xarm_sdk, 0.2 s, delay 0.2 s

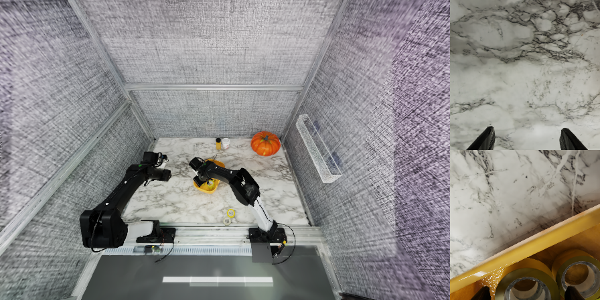R 315 83 46, 23 23 -95, 69 -72 0, 57. L 296 294 138, 40 -6 -91, -14 -99 0, 56. Camera -123 -70 878, 65 0 -76, 0 -100 0
right.set_servo_cartesian([314.8, 82.5, 46.4, -179.9, -19.0, 43.9])
right.set_gripper_position(523)
left.set_servo_cartesian([295.6, 294.3, 137.6, 179.9, -24.0, -8.0])
left.set_gripper_position(512)

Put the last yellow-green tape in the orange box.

right.set_servo_cartesian([299.2, 67.5, 98.5, -179.5, -20.5, 41.0])
right.set_gripper_position(510)
left.set_servo_cartesian([295.6, 294.3, 137.6, 179.9, -23.9, -8.1])
left.set_gripper_position(508)
